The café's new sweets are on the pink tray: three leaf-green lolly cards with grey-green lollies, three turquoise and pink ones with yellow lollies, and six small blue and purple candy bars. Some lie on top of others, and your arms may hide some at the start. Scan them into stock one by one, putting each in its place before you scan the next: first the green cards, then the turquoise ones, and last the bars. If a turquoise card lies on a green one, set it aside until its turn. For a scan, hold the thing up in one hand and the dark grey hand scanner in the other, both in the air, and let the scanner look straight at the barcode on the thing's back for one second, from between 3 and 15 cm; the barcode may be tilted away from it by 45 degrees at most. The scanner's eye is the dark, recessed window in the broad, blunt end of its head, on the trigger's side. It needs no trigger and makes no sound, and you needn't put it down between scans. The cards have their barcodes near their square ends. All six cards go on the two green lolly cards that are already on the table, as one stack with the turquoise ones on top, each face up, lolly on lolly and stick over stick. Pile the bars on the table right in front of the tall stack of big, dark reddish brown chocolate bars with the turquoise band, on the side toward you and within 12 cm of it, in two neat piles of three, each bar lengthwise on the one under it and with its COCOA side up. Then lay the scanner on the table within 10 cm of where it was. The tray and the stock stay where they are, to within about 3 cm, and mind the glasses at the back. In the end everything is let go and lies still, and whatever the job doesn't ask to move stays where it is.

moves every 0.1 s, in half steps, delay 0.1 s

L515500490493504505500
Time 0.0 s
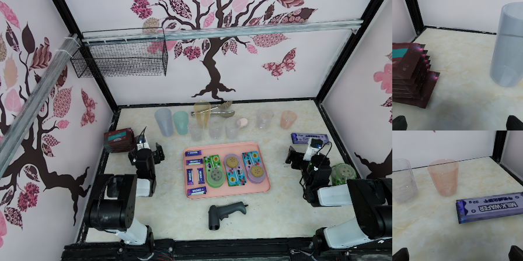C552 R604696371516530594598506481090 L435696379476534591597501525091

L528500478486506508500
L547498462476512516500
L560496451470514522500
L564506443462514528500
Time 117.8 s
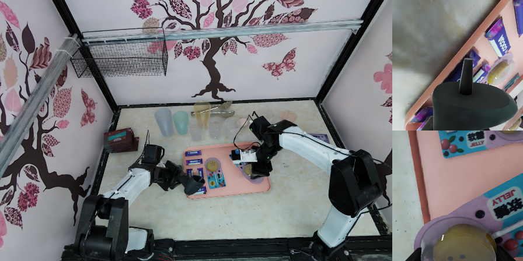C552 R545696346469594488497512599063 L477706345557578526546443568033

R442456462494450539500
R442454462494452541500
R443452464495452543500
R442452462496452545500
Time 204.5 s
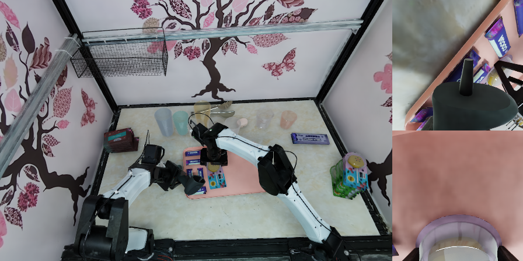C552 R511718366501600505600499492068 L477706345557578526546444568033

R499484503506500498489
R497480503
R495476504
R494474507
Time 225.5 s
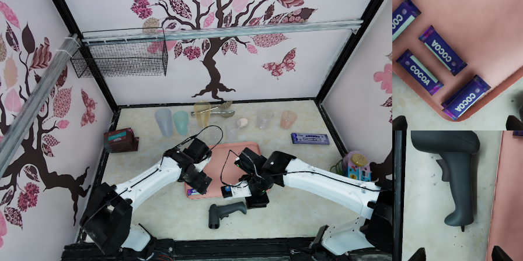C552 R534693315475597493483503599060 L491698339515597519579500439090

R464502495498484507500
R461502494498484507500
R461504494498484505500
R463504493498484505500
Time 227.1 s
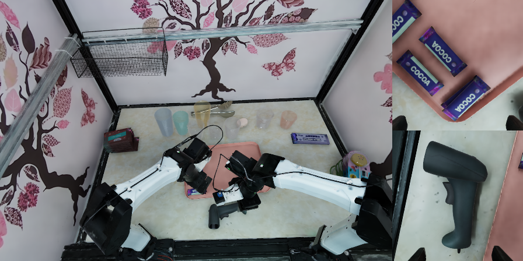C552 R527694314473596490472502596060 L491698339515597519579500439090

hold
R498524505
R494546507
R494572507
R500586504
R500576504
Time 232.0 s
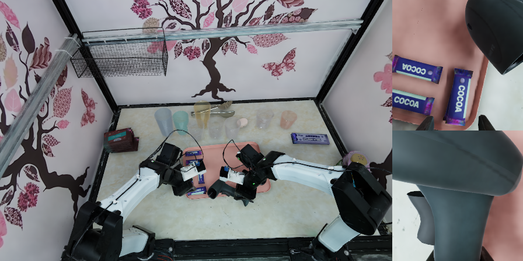C552 R531708328456589489536529589033 L488700335553584512530494405040

R484474536475544523490 L506500489512522482500
R484476536472544522490 L506500489511518485500
R484478536472542522490 L509498490508514486500
R483476539472542522490 L507496491506512489500
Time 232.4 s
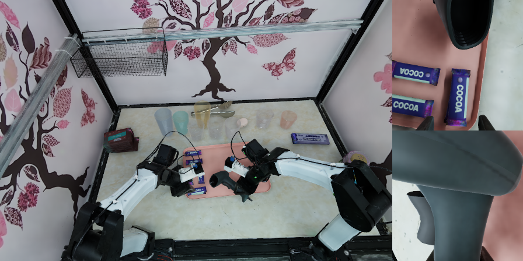C552 R532708332450585488554542573033 L488700334558581511524496403040

R483472543473542524490 L507498491505510490500
R481470546473542524490 L505500492505508490500
R480468547473538525490 L505500492505508490500
R477466539483528522490 L505500492503506492500
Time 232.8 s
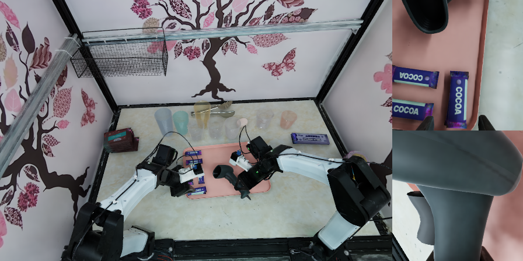C552 R533708336443581487566555551033 L488700334560579510521497402040

R474464538486522520490 L505498496504504494500
R474462538489520521490 L504498499
R477464541487522522490
R480466538492518518490
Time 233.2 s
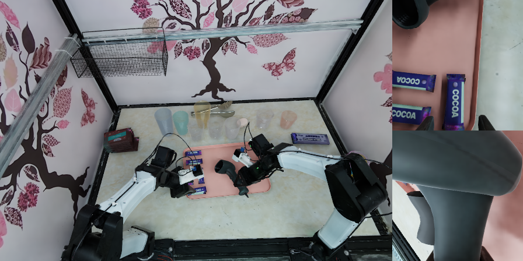C552 R533708338439578486570561536033 L489700333563577510519498402040

R480466538492516518490
R479464538493516520490
R480466536496512519490
R479468530500508517490
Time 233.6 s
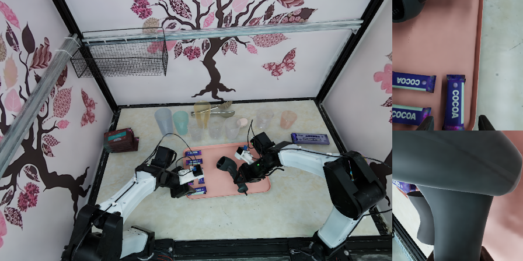C552 R534708340436576487572565525033 L489700333563577510519498402040

R478468526504502516490
R479468523506500515490
R479468523508498514490
R480468525508498514490
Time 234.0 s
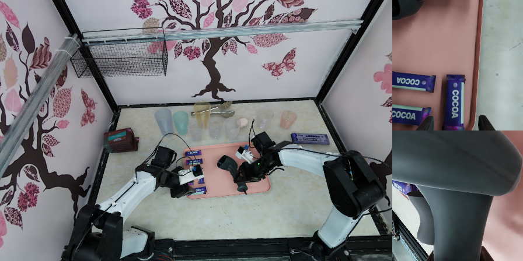C552 R533707341435575487572566522033 L489700333563577510519498402040

R483474522509498512490
R490484513505498509490
R497494503
hold
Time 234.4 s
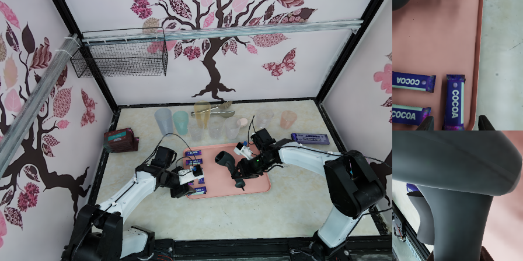C552 R531704343431572488568569525033 L489700333563577510519498402040

hold
hold
hold
L507518502498502501506
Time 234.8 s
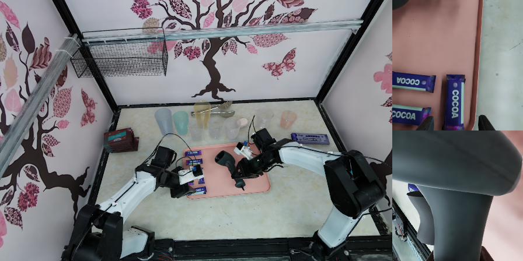C552 R531704343431571488568569525033 L489700333563577510519498402040

L515534505498502501506
L515534505
L516534507
L517528511
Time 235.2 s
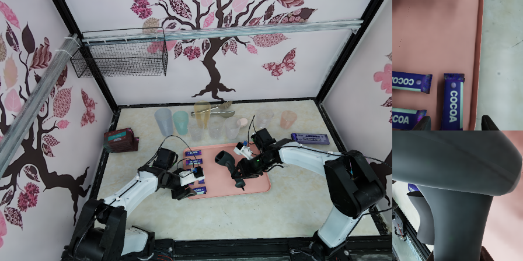C552 R531704343431571488567569525033 L490704333563577509518496402046

L519532510
L516532509
L514524509
L511520511
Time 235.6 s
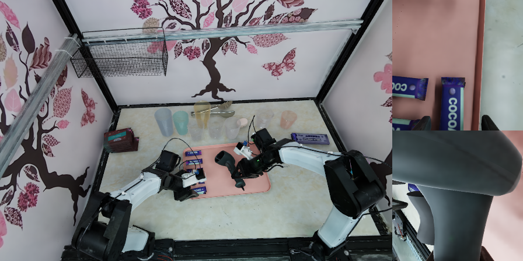C552 R531704343431571488567569525033 L491709333563577509518496402046

L508520510
L507522506
L506524504
L506518504
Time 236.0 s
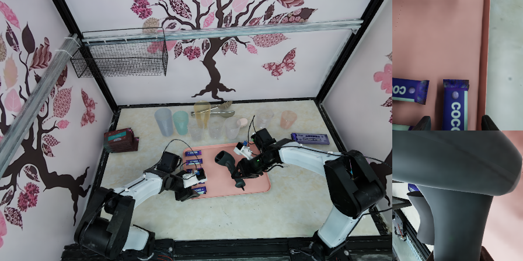C552 R531704343431571488567569525033 L492711334563577509518497402046

L506514504
L506508504
L505508502
L504508500
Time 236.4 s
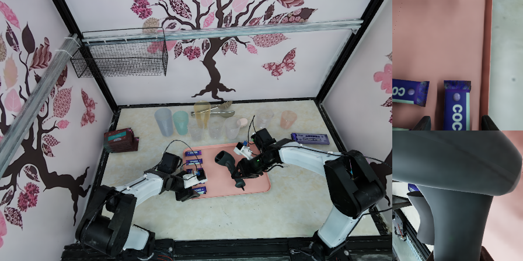C552 R531704343431571488567569525033 L492711334564576510518498402046

L504508500
L502508499
L501504502
hold
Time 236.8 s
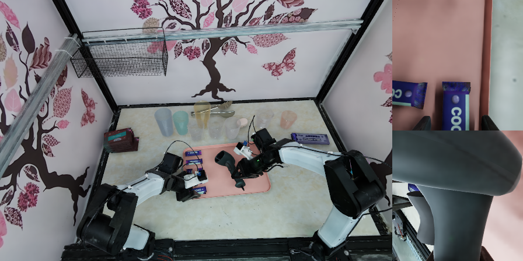C552 R531704343431571488567569525033 L492713334563577510518498402046

hold
hold
hold
L500500500500502500469
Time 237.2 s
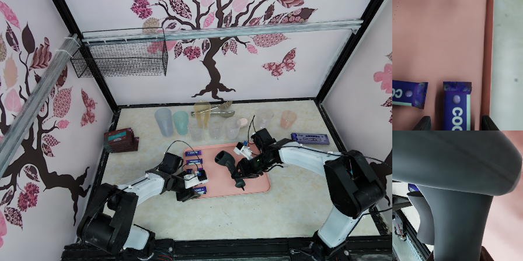C552 R531704343431571488567569525033 L492713334563577510518498402046

L500500500500502500469
L500498500500502500483
L500498500500502500492
L500498500500502500492
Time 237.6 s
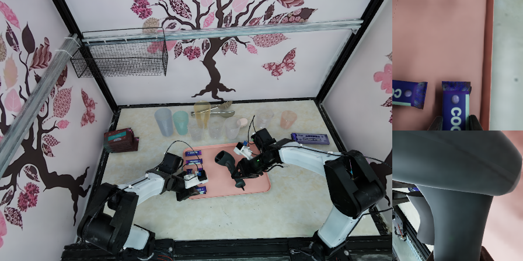C552 R531704343431571488567569525033 L492713334562578509518497402023

L500498500500502500492
L501482502
L501466502499500498490
L504448509499494492490
L507434517499490487490
L511434528497480475490
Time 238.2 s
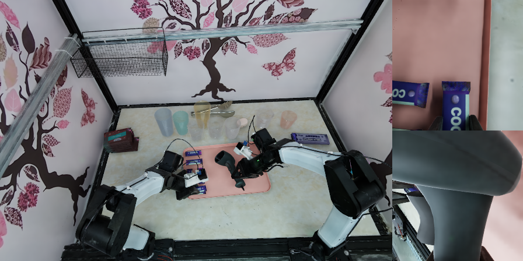C552 R531704343431571488567569525033 L493709335563577510518498402023

L514438535491472467490
L516444541488468459490
L521442548489468455490
L524438551489468451490
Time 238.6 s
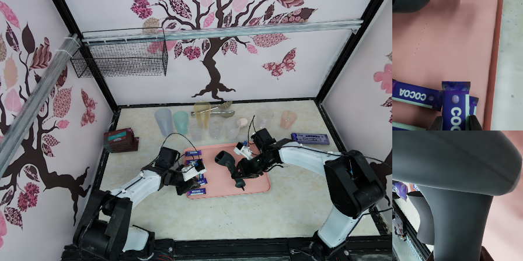C552 R531704343431571488567569525033 L494702340571569516532489406023

L524440551489470449490
L523444549486472448490
L521448548483474446490
L519446548485474444490
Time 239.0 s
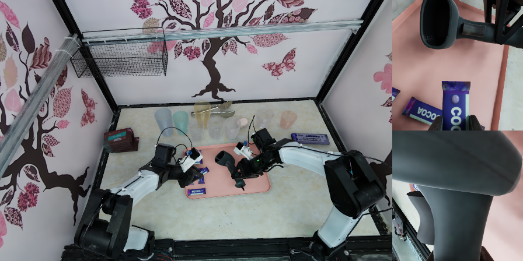C552 R531704343431571488567569525033 L496697348581554524542475413023

L520442550485476444490
L520436550486480443490
L518430553488482442490
L516430552489484444490
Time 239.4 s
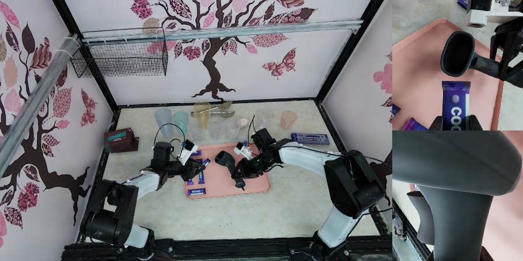C552 R531704343431571488567569525033 L499693355588537530545455423023

L515428550489484444490
L512430542493488449490
L507434536495490455490
L502442521502494467490
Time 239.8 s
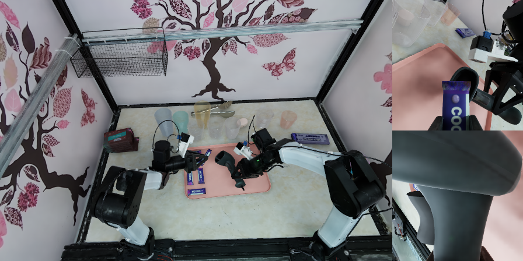C552 R531704343431571488567569525033 L502688362592521534540438432023

L498452511506496478490
L495462504510498487490
L494474502508498493490
L494482500507498495490
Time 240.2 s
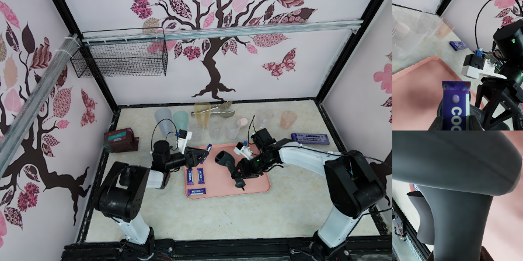C552 R531704343431571488567569525033 L502684363592514536536435433023

L494484500507498495490
L494484500507500495490
L496486500506500498490
L500490500
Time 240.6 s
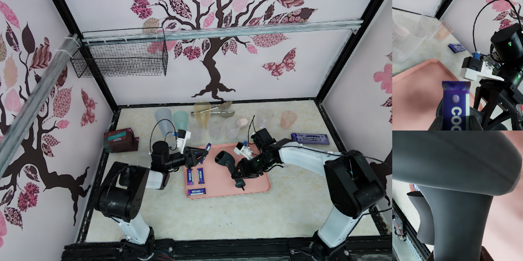C552 R531704343431571488567569525033 L501683363592512536535436432023

L502496499
L500496500
L502496499
L502496499
L502496499
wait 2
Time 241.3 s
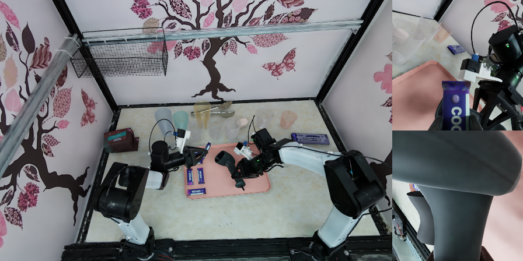C552 R531704343431571488567569525033 L501682363592511536535436431023

hold
hold
hold
hold
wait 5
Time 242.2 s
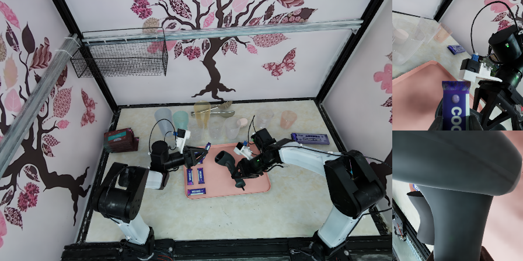C552 R531704343431571488567569525033 L501682363592511536535437431023

hold
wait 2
L475506503496496506490
L451512506492492514490
L426520508487488522490
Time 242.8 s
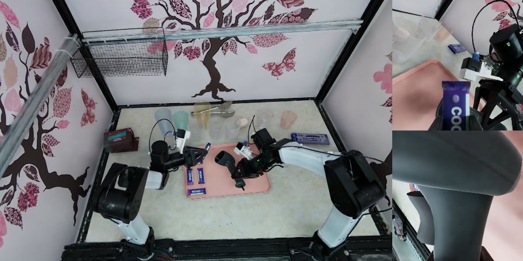C552 R531704343431571488567569525033 L499682364591514538538437432023

L415528507482486526490
L423536502478490526490
L425540499476492527490
L421544496474492527490
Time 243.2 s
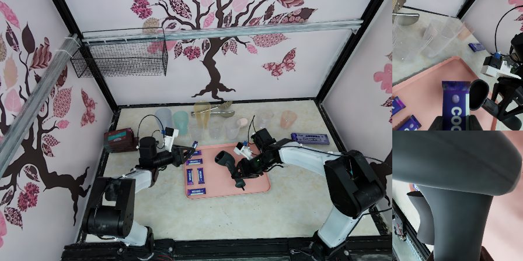C552 R531704343431571488568569525033 L485684366584528546553439441023

L421540494473492525490
L420538493476488527490
L417540491476486527490
L417538491478484526490
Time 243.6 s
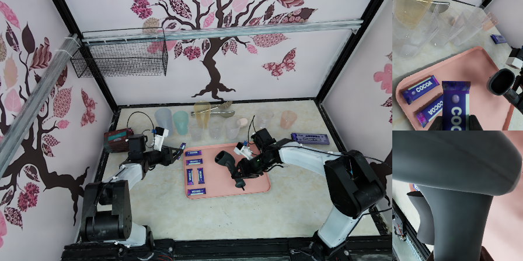C552 R531704343431571488568569525033 L472689367576543549565442451023

L415536497478484526490
L413534497480482527490
L414534499480482527490
L411540498480480525490
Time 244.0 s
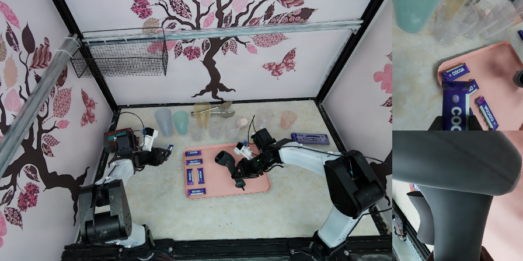C552 R531704343431571488568569525033 L458691368563556554577449462023

L409542499480478525490
L410542501480478525490
L411540503482476524490
L407538504483476524490
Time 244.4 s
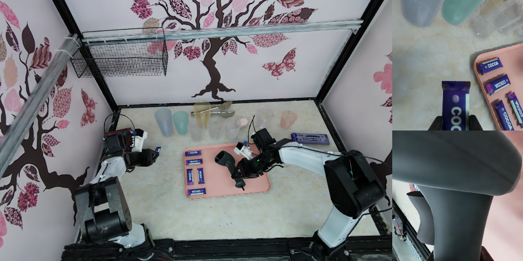C552 R531704343431571488568569525033 L444696369548567557587458475023

L407536504485476523490
L406536507487474522490
L406534507490474523490
L407532508490474523490
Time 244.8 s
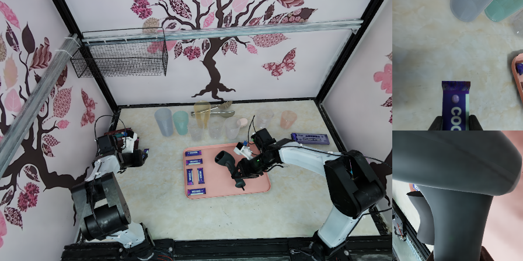C552 R531704343431571488568569525033 L430700369532575558594468488023

L400530513494472524490
L398526518498472527490
L398526518501470525490
L396524519501470525490
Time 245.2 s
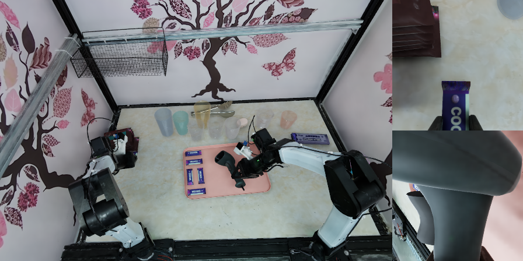C552 R531704343431571488568569525033 L417704369515579559598480502023

L396524519503470525490
L401524517502472523490
L425516516505478517490
L438518518504482516490
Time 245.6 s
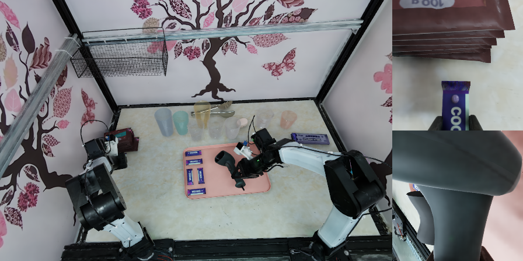C552 R531704343431571488568569525033 L404708370499580560599491514023

L446522517505484513490
L449528513504484509490
L454530507503484507490
L464526506502486506490
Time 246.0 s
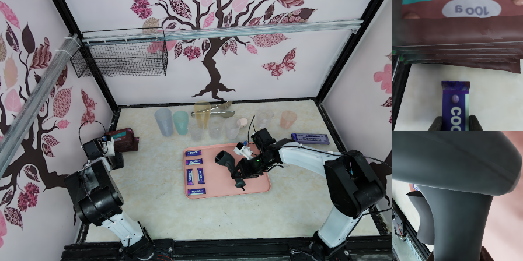C552 R531704343431571488568569525033 L398710372491579561598498518023

L475526503501488502490
L483530500500490500490
L488536496499492498490
L490540495499492496490
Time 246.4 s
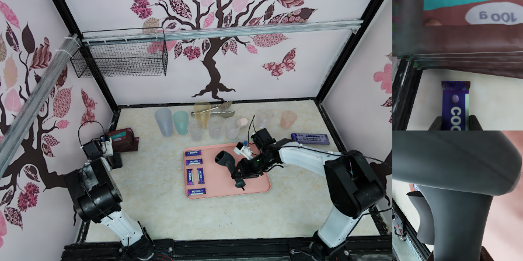C552 R531704343431571488568569525033 L396711373487578562598500520023

L492540495499492496490
L490534495499492496490
L492526495499492496490
L492522495500494496490
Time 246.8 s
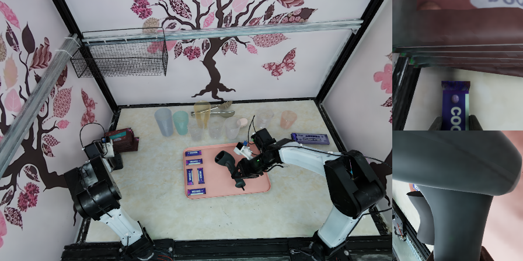C552 R531704343431571488568569525033 L395714373487578562598501521023

L493520494499494496490
L495522493498494494490
L497522493498494494490
L497520493498494494490
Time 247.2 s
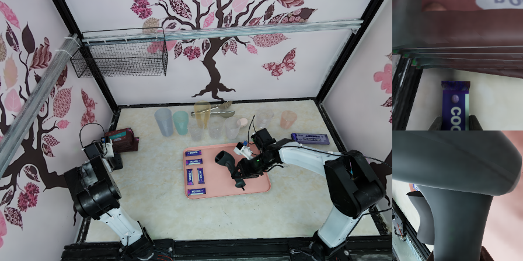C552 R531704343431571488568569525033 L395715373486578561598500522023

L498512494
hold
hold
hold
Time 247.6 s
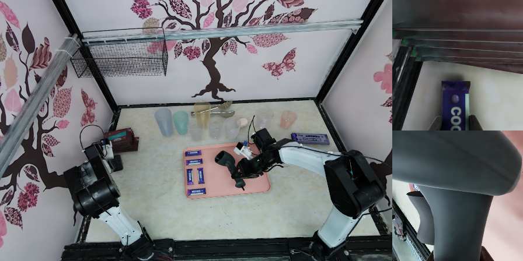C552 R531704343431571488568569525033 L394716372486578561597499524023

hold
hold
L500500500500500500518
L500500500500500500518
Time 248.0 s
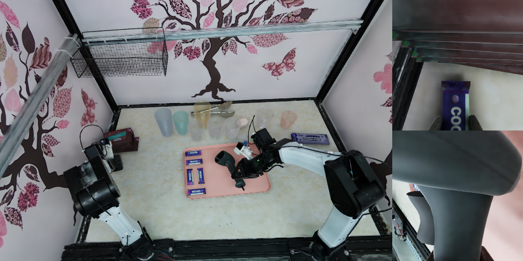C552 R531704343431571488568569525033 L394716372486578561597499524027

L500500500500500500513
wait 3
L502486499
L504470499
L524454495500502500500
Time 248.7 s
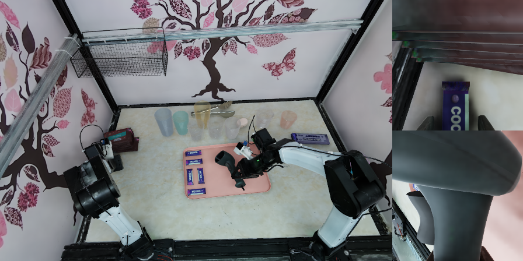C552 R531704343431571488568569525033 L394716372486578560597499524040

L544438491
L567438489501504502500
L589460480
L597484473493504498500
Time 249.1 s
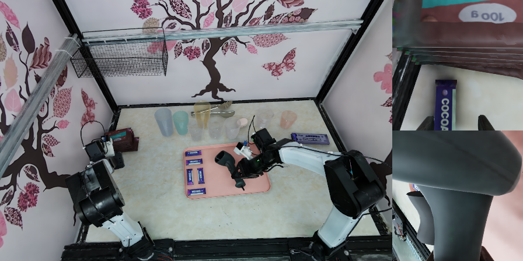C552 R531704343431571488568569525033 L402708372486577563598500522040

L595494467490502497500
L590490471493500498500
L588486472496500500500
L562488478
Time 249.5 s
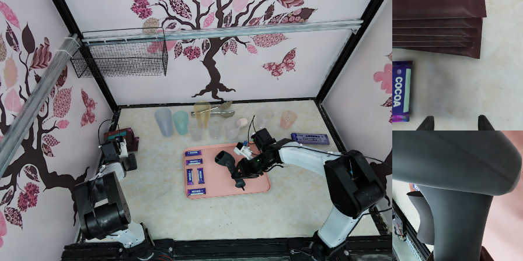C552 R531704343431571488568569525033 L419707368490579561598499518040

L560490477
L565490475496496500500
L583490470494500500500
L563490475
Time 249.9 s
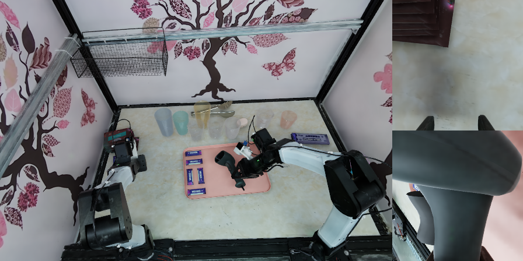C552 R531704343431571488568569525033 L429706366491579560599499516040

L557492476494496502500
L562494472494496502500
L579494467494498502500
L557492471
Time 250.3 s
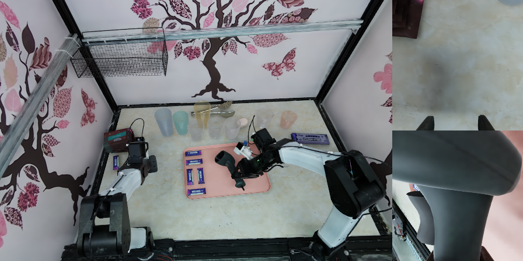C552 R531704343431571488568569525033 L441705363493580560599499513040

L551494471494494502500
L555494470494494502500
L573492467494496502500
L554488474
